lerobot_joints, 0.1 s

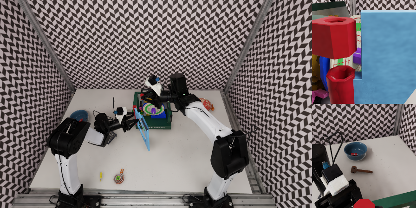R joints 23 100 87 -11 -49 -18, 400 5 311, 25 93 -27, 97 -26 -1, 15. L joints -15 118 44 75 51 -1, 400 62 137, 41 -91 1, -91 -41 1, 41. Camera -109 -52 870, 64 0 -77, 0 -100 0
{"right_j1.pos": 22.9, "right_j2.pos": 100.1, "right_j3.pos": 87.4, "right_j4.pos": -10.5, "right_j5.pos": -49.5, "right_j6.pos": -18.4, "right_grip.pos": 16, "left_j1.pos": -15.1, "left_j2.pos": 117.6, "left_j3.pos": 44.0, "left_j4.pos": 74.9, "left_j5.pos": 50.6, "left_j6.pos": -0.6, "left_grip.pos": 44}

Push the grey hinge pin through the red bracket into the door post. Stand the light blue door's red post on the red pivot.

{"right_j1.pos": 26.3, "right_j2.pos": 103.7, "right_j3.pos": 89.6, "right_j4.pos": -6.3, "right_j5.pos": -44.6, "right_j6.pos": -15.2, "right_grip.pos": 0, "left_j1.pos": -15.1, "left_j2.pos": 117.6, "left_j3.pos": 44.0, "left_j4.pos": 74.9, "left_j5.pos": 50.5, "left_j6.pos": -0.6, "left_grip.pos": 0}
